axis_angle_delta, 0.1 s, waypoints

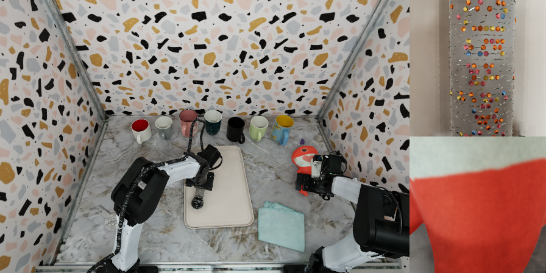R 330 -382 32, 47 -8 -88, -18 -98 -1, 94. L 341 67 19, 25 -4 -97, -20 -98 -1, 59. Camera -120 64 882, 64 -2 -77, -1 -100 1

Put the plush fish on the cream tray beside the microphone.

right position: 0.7 -0.1 -0.7; rotation: -0.37 -0.68 -0.63 1.5; gripper: 9.4
left position: 0.0 0.0 0.0; rotation: -0.53 0.52 0.67 0.3; gripper: 5.9
